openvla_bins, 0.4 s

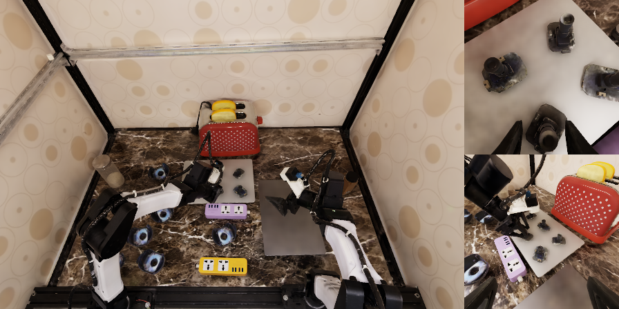R 147 110 815, -76 -24 61, 59 -65 48, 93. L -66 136 983, 38 9 92, 81 44 -38, 45. Camera 903, -3 -61 -79

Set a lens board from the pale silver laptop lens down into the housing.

128 128 128 128 128 128 231 126 128 129 128 127 127 97
